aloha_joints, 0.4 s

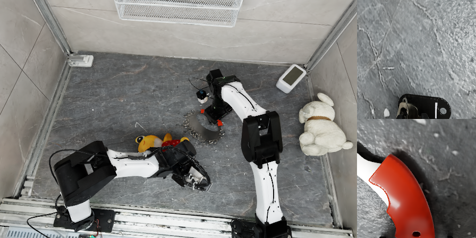R joints 21 138 114 -67 0 -24, 434 -145 13, -1 -1 -100, 70 -71 0, 52. L joints -57 107 53 -2 19 62, 182 -78 21, -1 -62 -79, -83 45 -34, 17. Camera -47 -12 924, 46 2 -89, 8 -100 1
[-0.989, 1.868, 0.924, -0.039, 0.339, 1.087, 0.18, 0.368, 2.412, 1.990, -1.165, 0.007, -0.422, 0.55]

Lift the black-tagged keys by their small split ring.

[-0.993, 1.878, 0.951, -0.050, 0.340, 1.083, 0.18, 0.368, 2.412, 1.990, -1.157, 0.007, -0.419, 0.11]
